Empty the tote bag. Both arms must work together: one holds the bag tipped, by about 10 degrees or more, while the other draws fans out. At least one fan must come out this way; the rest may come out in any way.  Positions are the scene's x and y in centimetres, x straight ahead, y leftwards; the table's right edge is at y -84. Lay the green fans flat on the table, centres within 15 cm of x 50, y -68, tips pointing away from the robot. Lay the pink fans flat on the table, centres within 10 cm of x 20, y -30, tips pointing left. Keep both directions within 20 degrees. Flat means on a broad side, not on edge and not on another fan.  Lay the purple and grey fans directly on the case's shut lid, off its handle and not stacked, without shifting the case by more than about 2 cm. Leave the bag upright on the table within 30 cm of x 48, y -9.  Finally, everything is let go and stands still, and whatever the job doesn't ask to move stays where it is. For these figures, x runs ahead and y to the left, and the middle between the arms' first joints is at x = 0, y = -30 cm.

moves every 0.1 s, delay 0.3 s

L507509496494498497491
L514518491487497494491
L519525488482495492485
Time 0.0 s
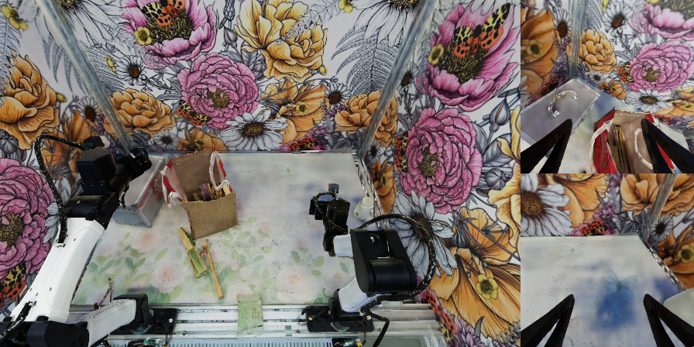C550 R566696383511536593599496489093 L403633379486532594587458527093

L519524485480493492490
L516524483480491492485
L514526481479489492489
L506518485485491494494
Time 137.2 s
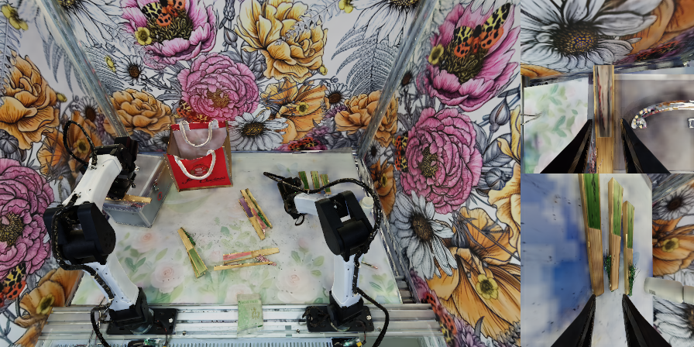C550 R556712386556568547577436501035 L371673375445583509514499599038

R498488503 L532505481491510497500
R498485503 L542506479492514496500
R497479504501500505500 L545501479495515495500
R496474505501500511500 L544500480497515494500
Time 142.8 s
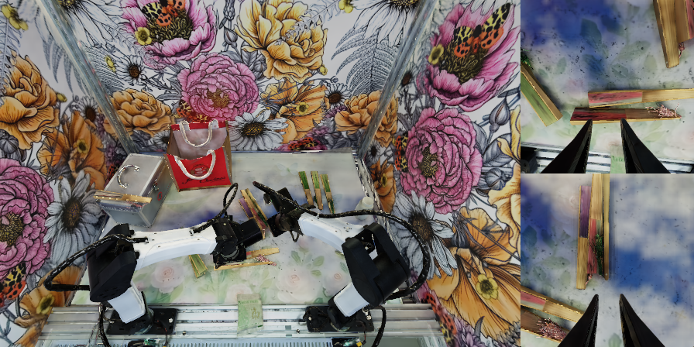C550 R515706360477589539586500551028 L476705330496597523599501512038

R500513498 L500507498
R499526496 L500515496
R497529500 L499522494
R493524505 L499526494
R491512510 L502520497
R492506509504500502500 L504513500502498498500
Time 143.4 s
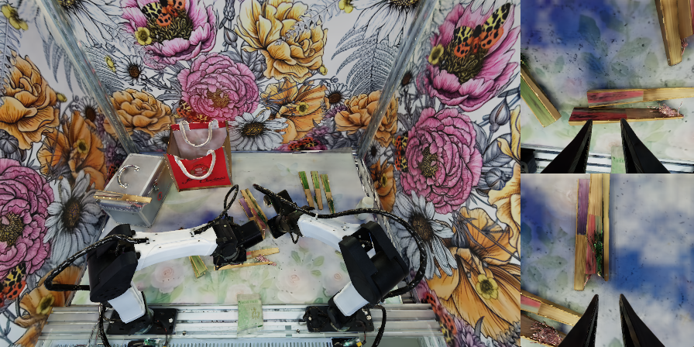C550 R515710359478590538586500551028 L476707329496597523599501511038

R494505507503500502500 L504509502502497497500
R496507504 L502508502502497498500
R498506501 L500507502501497499500
R499504500 L500505501501497499500
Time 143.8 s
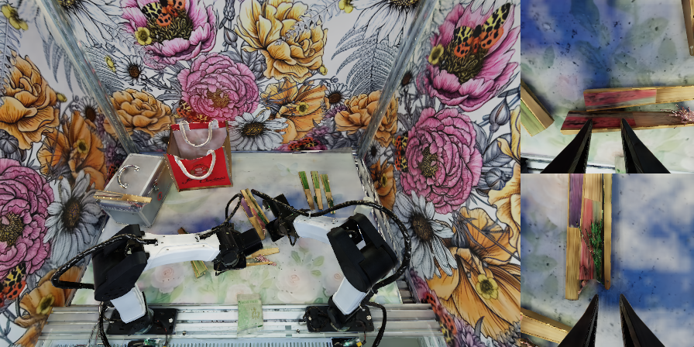C550 R514716360478590537586499551028 L476713327496597522600502509038

R499502500 L500504496
R499502500 L500504491
R497502503 L501503488
R495502506 L501501488501497500500
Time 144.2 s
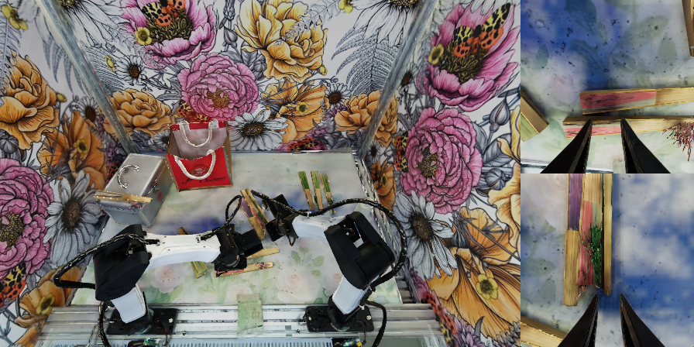C550 R513717361478590538586499551028 L477715327497597523600501510038

R493501510 L500500489501497499500
R490497514 L499500489501496499500
R491493513 L498499489501496499500
R494495508 L500497489502496499500
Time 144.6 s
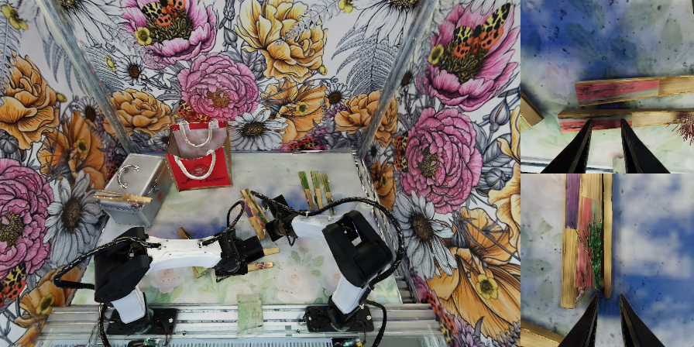C550 R513719361478590537586499551028 L478716323497597522600502509038

R497496504501500501495 L499496493502496499500
R497496504501500501495 L498495497502496499500
R497496504501500501492 L496495501502496499500
R497496504501500501492 L495495502502497499500
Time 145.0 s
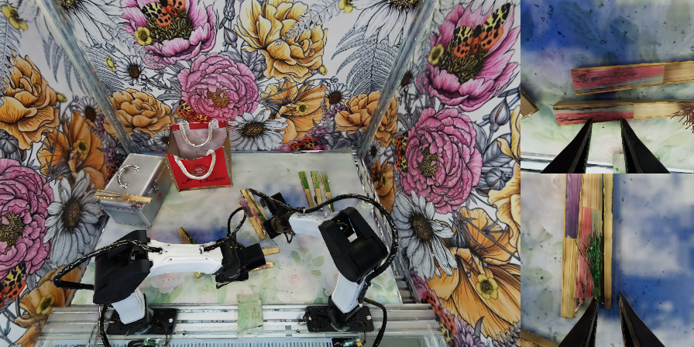C550 R512719364478590538586499551027 L478717319496598522600502509038

R497497503501500501492 L495495502502497499500
R498497502501500501492 L496495503502497499500
R499499501501500500493 L498494503502497499500
R499499501501500500495 L499496503
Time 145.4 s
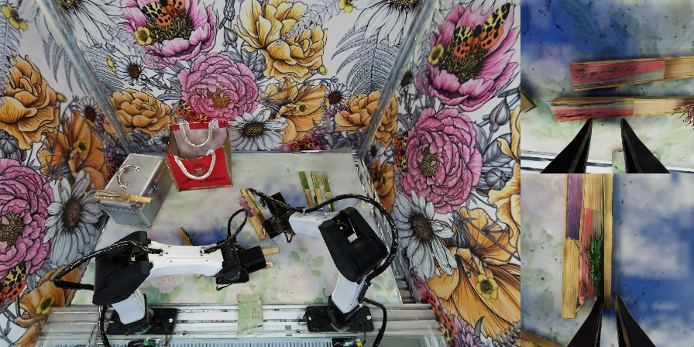C550 R511718364478590538586499551016 L478717318496598522600502510038

R499499501500500500495 L498498502
R499499501500500500495 L498499502
R499499501501500500495
R499500500500500500506 L498487501
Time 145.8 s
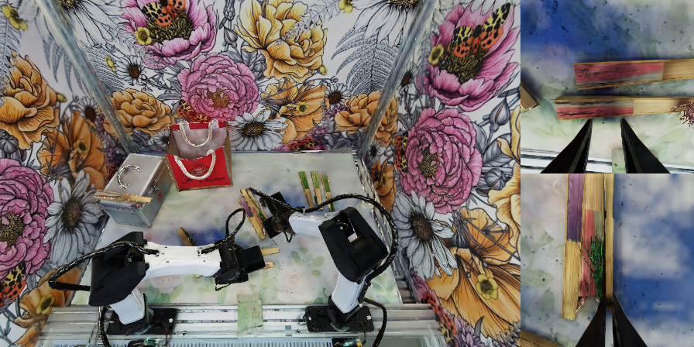C550 R511718364478590538586499551007 L478716318497597523599501512038

L496474502
L486467505504495500510
L477465509507490500510
L476476508506490502506
